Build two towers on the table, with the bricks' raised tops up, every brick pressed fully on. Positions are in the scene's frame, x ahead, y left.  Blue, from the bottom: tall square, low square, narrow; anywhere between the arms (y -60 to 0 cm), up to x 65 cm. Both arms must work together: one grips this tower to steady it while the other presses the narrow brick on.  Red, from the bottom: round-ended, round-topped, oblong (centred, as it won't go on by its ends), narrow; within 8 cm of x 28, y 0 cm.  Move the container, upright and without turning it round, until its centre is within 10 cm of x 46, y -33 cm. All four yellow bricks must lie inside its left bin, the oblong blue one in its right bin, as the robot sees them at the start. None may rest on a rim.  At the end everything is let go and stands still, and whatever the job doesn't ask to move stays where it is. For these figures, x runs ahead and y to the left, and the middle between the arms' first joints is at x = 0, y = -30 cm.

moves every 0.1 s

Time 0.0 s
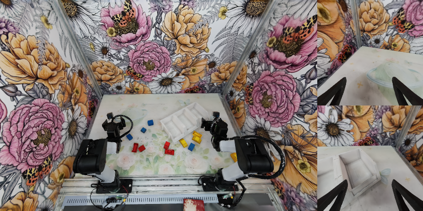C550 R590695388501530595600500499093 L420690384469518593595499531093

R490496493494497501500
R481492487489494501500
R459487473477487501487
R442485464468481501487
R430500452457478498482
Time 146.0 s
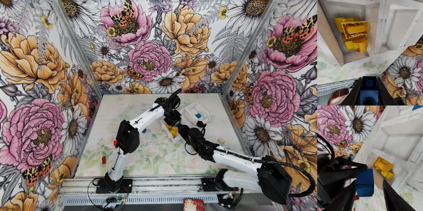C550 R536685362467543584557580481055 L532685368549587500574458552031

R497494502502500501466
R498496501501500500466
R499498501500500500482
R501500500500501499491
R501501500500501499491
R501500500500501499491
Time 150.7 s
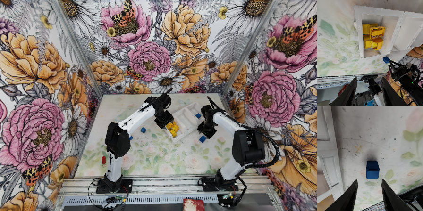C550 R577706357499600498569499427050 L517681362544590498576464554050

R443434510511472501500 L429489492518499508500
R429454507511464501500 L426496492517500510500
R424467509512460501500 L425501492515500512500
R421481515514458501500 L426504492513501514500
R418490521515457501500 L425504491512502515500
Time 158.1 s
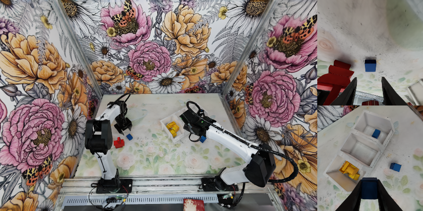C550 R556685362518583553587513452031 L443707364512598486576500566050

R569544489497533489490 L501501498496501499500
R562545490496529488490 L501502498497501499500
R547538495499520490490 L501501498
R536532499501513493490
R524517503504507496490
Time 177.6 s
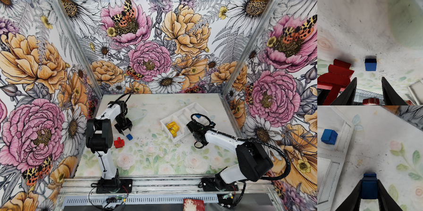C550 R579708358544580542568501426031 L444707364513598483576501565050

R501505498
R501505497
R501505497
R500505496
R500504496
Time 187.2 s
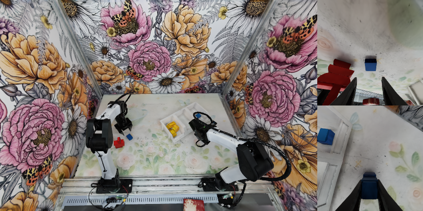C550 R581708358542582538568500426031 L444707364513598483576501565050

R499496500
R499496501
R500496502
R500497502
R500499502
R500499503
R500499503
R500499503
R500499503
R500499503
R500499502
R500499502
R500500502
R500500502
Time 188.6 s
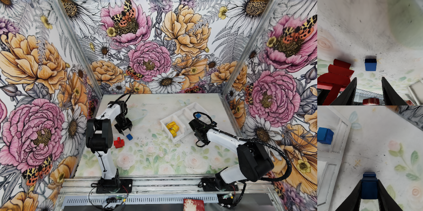C550 R581708357542583538567500426031 L444707364513598483576501565050

R500500502
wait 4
R500497500
R500495499
R500495499
R500495499
R500495500
R500495500
R500497500
R500499501
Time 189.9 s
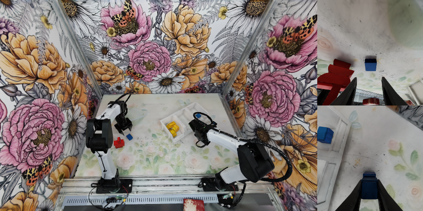C550 R580708357542583538568500426031 L444707364513598483576501565050

R500499502
R501499502
R501499502
R501499502
R501499502
R501499502
R501499502
R501499502
R501499502
R501499502
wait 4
R502498503
R504497505
R503497505
R502498505
R501499505
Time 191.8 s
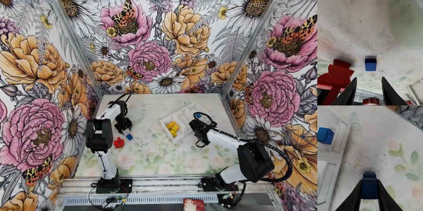C550 R581708357542582538567500426031 L444707364513598483576501565050

R501501504
R501501504
R501501503
R502501502
R502501502
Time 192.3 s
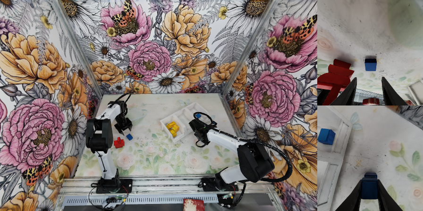C550 R580708358541582539568501426031 L444707364513598483576501565050

R502501502
R502501501
hold
hold
hold
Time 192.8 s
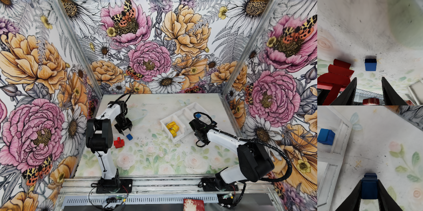C550 R581708358542582539568501427031 L444707364513598483576501565050

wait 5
R500498500
R500496500
R501496500
R501496501
R500496501
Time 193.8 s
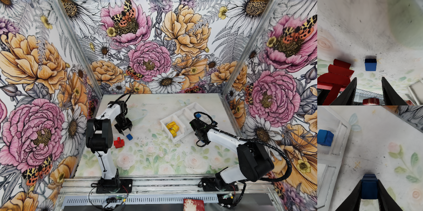C550 R582708358543582538567500426031 L444707364513598483576501565050

R499496501
R498498501
R498499501
R498499501
R498499501
R498499501
R497499501
R498499501
R498499501
R498499501
R498499501
R498499501
R498499501
R498499501
R498499501
R498499501
hold
R499497500
R500495500
R499496500
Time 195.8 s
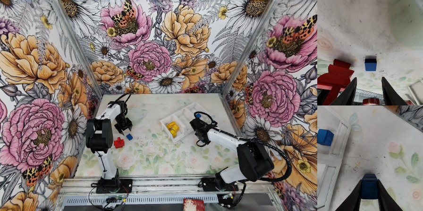C550 R582708358542582538568500426031 L444707364513598483576501565050

R498496500
R499496500
R501496500
R502498500
R502500500
hold
hold
R502499500
R502499500
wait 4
R502500500
hold
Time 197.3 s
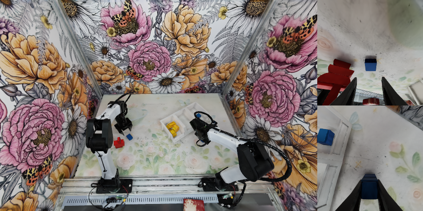C550 R581708358541583538568501426031 L444707364513598483576501565050

hold
hold
hold
hold
hold
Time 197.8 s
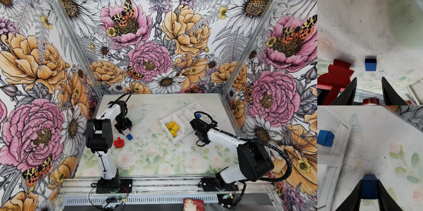C550 R582708359542582539567500426031 L444707364513598483576501565050

R499501499
hold
R499500499500499500490
R499500499
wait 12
R500504499498500499490
R500509498496500499490
R501512497495500498490
R501515496494500498490
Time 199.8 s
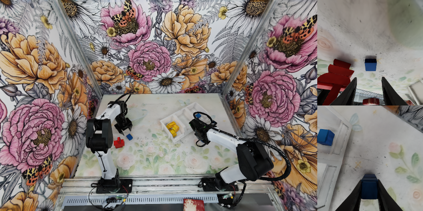C550 R581708358543582539568499427031 L444707364513598483576501565050

R501516496494500498490
R500517495493500499490
R500516494493500500490
R500516493492500500490
R500516493492500500490
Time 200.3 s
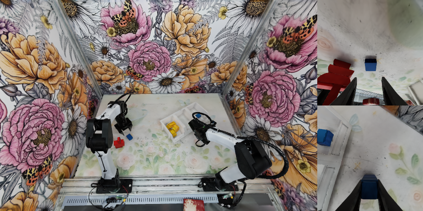C550 R582709359545580539568497427031 L444707364513598483576501565050

R499516493492500500490
R498511494494500502490
R498506495496500503490
R498504495497500504490
R497501496498500504490
R497501496498500504490
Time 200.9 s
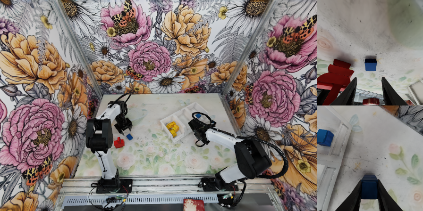C550 R582709359545580539568497427031 L444707364513598483576501565050

R497501496498500504490
R498501497498500504490
R498501497499500503490
R498501498499500503490
R498501498
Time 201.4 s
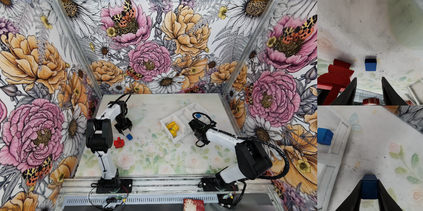C550 R581709358544581538568498427031 L444707364513598483576501565050

R499501499
R499501499
hold
hold
hold
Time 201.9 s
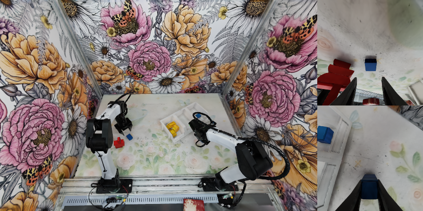C550 R581709358542582538568499427031 L444707364513598483576501565050

hold
L500507502
L500514504500499500500
L500524505
L500533503
L500530502
L500523503
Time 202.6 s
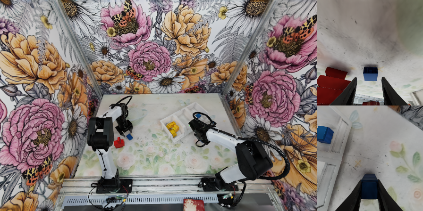C550 R581709358542582538568499427031 L444715364513598482576501565050

L500514504
L500512503
L500510501
L500508500
L500507499
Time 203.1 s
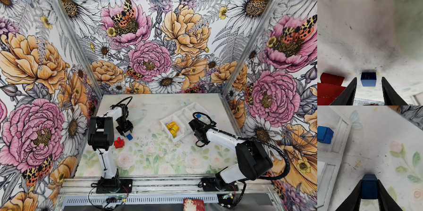C550 R581709358542582538568499427031 L444717365513598485576500565050

L500506498
L500506498
L500506498
R500500500500500500522 L500505498499499501471
R500500500500500500522 L500504499499499500471
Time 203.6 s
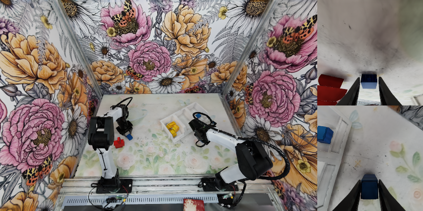C550 R581709358542582538568499427044 L444718365513598484576501565034

R500489500500500500516 L500490500500499500484
R499477501 L500478500500500500491
R498452502 L512460501503499496491
R496429505502498500500 L523442503506499491491
R470439501505478497500 L551445504513499480490
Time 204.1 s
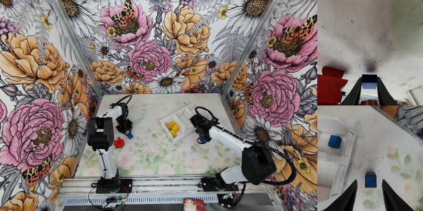C550 R580696359540582541569502428052 L447711365517597485575497567031

R448461492505457491500 L575453504517500470490
R429489484506441483500 L592466502517503462490
R423501489511436478500 L598475504516504457490
R419501497519437476500 L591476509515505457490
R413494503525437478500 L584472513515506458490
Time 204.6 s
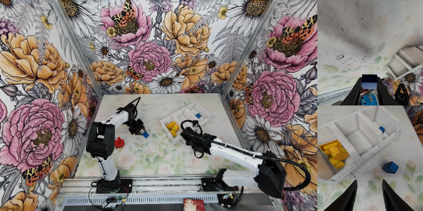C550 R553695350512574567599487496052 L477706363554584495568460561031

R408488506532440479500 L566468515514506465490
R404483506537442481500 L552469514513506472490
R402482505541446481505 L533474511510504481490
R400480503544449482505 L520480508507503487490
R407477509542458488500 L512485505505502492490
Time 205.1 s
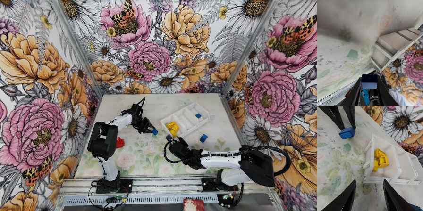C550 R524701348476553581573455551056 L491701366572569500558440555031

R412473513540465493500 L508487503504502494490
R431471518530476500500 L507489502504502495490
R449469520521485506500 L506489502503502495490
R463462516514491511500 L505490502503501496490
R473467511510495511500 L504492501503501498490
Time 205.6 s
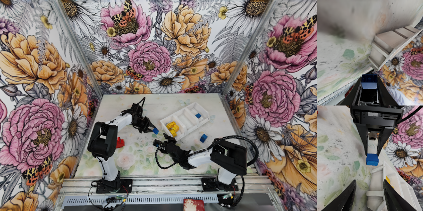C550 R504700353455533583550432554057 L492700367575566500556437554031

R482478505506496508500 L503494501
R486485503504497506500 L502494500
R487487503503497506500 L500495500
R487488503503498506500 L499495501
R489489502503499506500 L499497501
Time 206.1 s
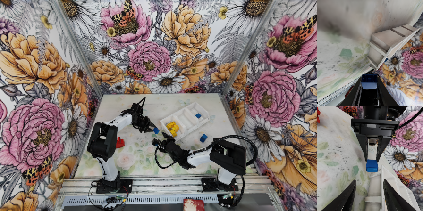C550 R501697353452529583551432553057 L493698367576565501555435552031

R492491502502499504500
R496494500
R498497500
hold
hold
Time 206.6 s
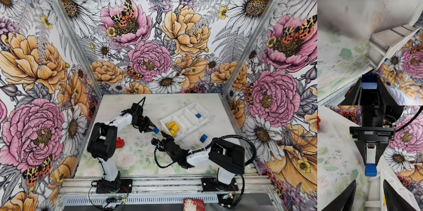C550 R500695354451526583552433552057 L493698367576565501555435552031

hold
R497502506500500502500
R494503513500501503500
R491505519500501503500
R490506522
R490504519
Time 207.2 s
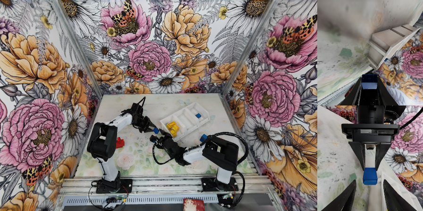C550 R497696360451525584555434552057 L493698367576565501555435552031

R491504516
R494503509
R498503504
R500503501
R501503500
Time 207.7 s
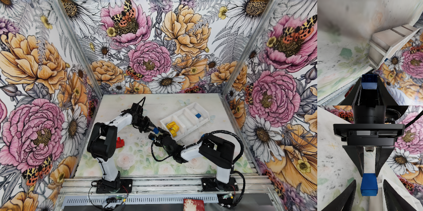C550 R495697363450524583555435552057 L493698367576565501555435552031

R501503501
R501503501
R501503501
R501503501
R501502500500500500464
R501501500500500500464
R501501500500500500481
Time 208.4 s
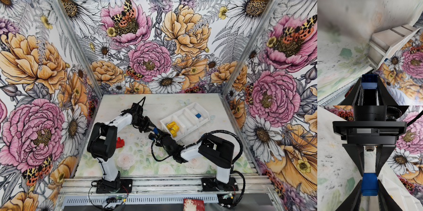C550 R495697363451524583555435552031 L493698367576565501556435552031

R501501499500500500491
R500501499500499500491
R501501499500500500491
L500500500500500500520
L500500500500500500520
R506498490 L496496500500500500515
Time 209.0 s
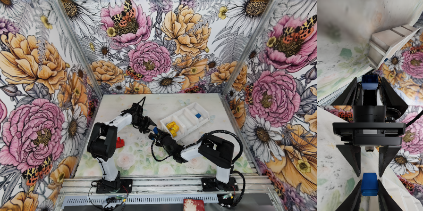C550 R495697363450524583555435552031 L493698367576565501556435552049

R512495481 L491493499
R529477479491504501490 L487489499
R540452482484510505490 L484487499
R556437492474519511490 L493479496506504502500
R568448498464526510490 L503472492512508505500
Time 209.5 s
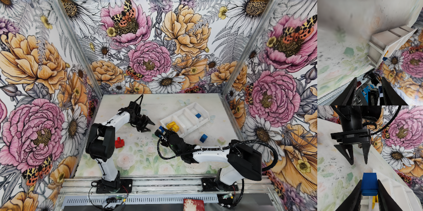C550 R506679358453530583565447555031 L489694367575567502557435550050

R580480501452534508490 L510467490517512507500
R588507497443539507490 L513466489520513509500
R596524490438545510490 L532469485533519513500
R603523485436552514490 L549473482545524517500
R602518480439559518490 L565480480557526517500
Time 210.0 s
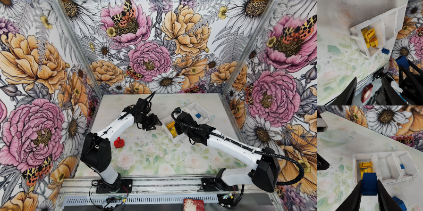C550 R535672366483568571594489532031 L504680359567573510573432506050

R593518474443560519490 L569488487564524515500
R580532467445560517490 L566500495567517511500
R574540464447560516490 L567503502568513506500
R567547464452559515490 L570500505568508499505
R560549467458558514490 L575492507567505493505
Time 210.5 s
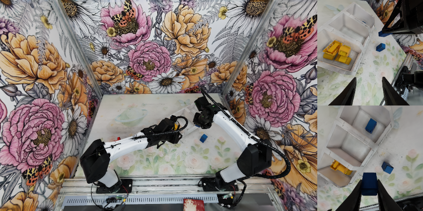C550 R565682366502596529592509462031 L529682347567565536571460442052

R543543470469543511490 L576502508562500487500
R529537474478529507490 L574514505556497483500
R515525476486515504490 L562527504547494481500
R507516481491507502490 L557530502542493478500
R504509486494503501490 L544526508532493478500
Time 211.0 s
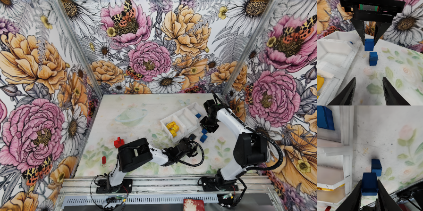C550 R578696361499600505569504428031 L560703344574529560563498423054

R505506487495502500490 L536517513523493480500
R504504487495502499490 L524497518516494481500
R504502486494501499490 L515486519511495483500
R503501485494501499490 L506486513507496488500
R503501485494501499490 L498496510504497493500
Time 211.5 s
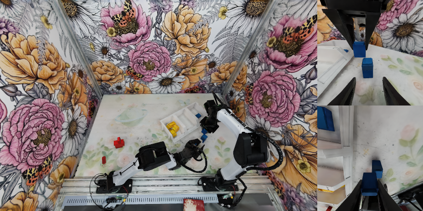C550 R578697362498600506568506427031 L571706347575508565565501424054

R503501485494501498490 L495503507502497497500
R503501485494501498490 L494506506501498498500
R503501485494501498490 L495508506
R503500487495501499490 L495508506
R502500491497500499490 L495508505
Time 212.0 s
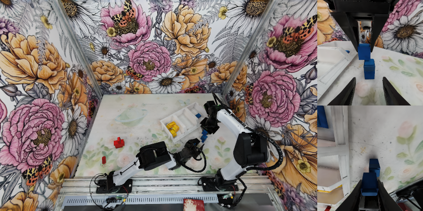C550 R578698360498600502568503427031 L570706348575506566566501425054

R502499495 L497504503
R501498498
R501497501
R501497502
R501497502 L499502499
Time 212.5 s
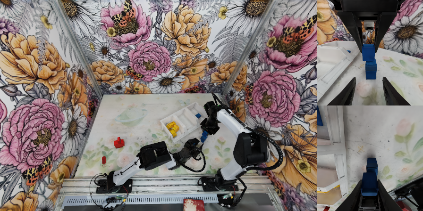C550 R579698358499600500568501427031 L569706349574504567567500426054

R500497502 L499502499
R500497502 L499502499
R500498502 L499502499
R500499502 L499502499
L499502499
L499502499
L499502499
hold
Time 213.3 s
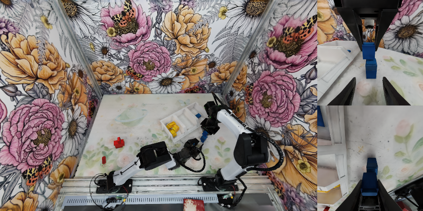C550 R579698358499600500568501427031 L569707349574505567567500426054

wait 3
L509500504500499500500
L517501508500498500500
L524501515
L526502518
L521504518
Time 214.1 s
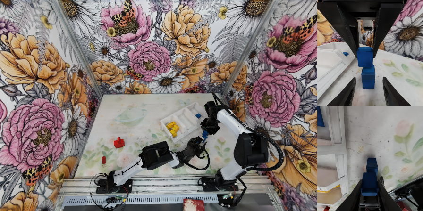C550 R579698358499600500568501427031 L576706352573503568568500427054

L517505519
L512506513
L508505507
L505505502
L505503501
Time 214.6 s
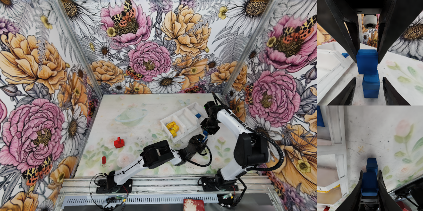C550 R579698358499600500568501427031 L578707356572505570570500428054

L505502501
L505501501
L504501501500501500468
L503500500500501500468
L501500500500501500482
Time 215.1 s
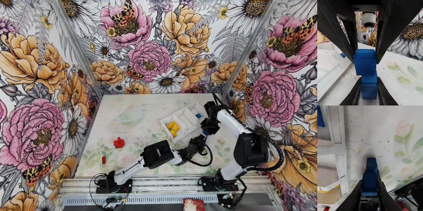C550 R579698358499600500568501427031 L579707356572505569569501428031

L500500500500500500492
L500500500500500500492
L500500500500500500492
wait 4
R501500500
R502501500
R503502501
R503503501
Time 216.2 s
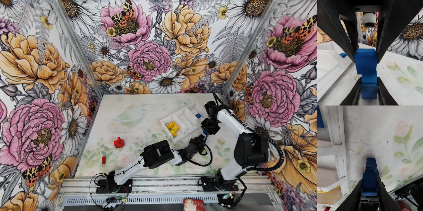C550 R579698358499600500567501426031 L579707356572505569569501428031

R503504501
R504505500
R504505500
R504506499499498500490
R502506498498497500490
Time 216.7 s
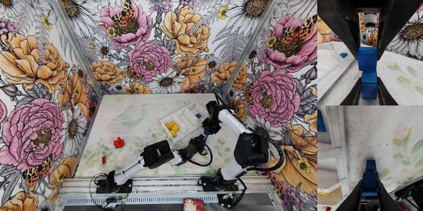C550 R581698359499600502567502426031 L579707356572505569569501428031

R501506497498497500490
R500506497
R499506497
R499506497
R499506497
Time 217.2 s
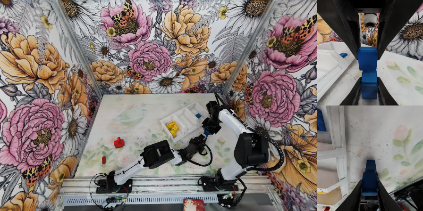C550 R581698359499600502568502427031 L579707356572505569569501427031

R500506497
R500506497
R499505497
R499504498
R499503499
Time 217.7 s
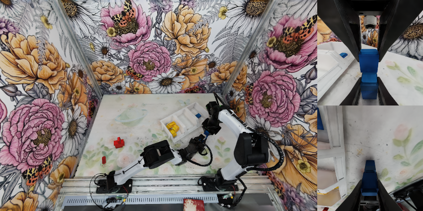C550 R581699359499600501569501428031 L579707356572505569569501427031

R500502499
hold
hold
hold
R500507499497500500490
R500514498495500500490
